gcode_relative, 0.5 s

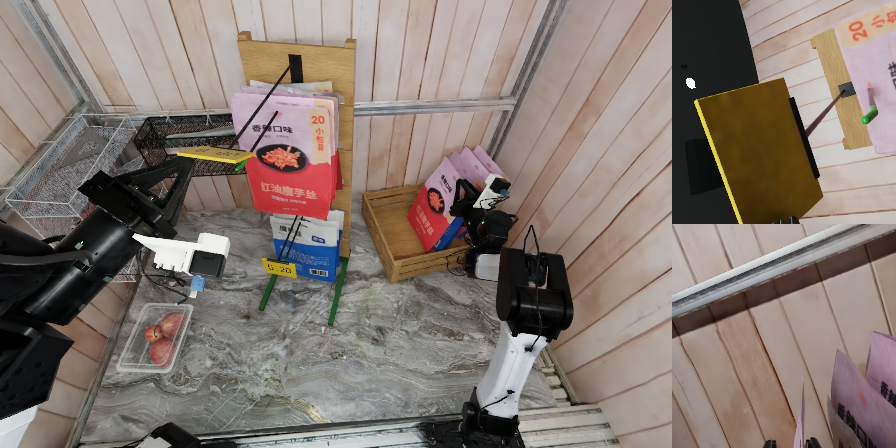R 543 -398 260, 97 5 24, 14 -92 -35, 14. L 221 148 618, 76 -61 23, 42 19 -89, 2. Camera -94 -9 858, 66 -4 -75, -8 -100 -1

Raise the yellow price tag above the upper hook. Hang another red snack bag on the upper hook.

T1 G91 G1 X-0.1 Y-0.7 Z-0.1 A0.4 B-0.2 C0.0 S14.2
T2 G91 G1 X0.0 Y0.0 Z0.0 A0.0 B0.0 C0.0 S2.0
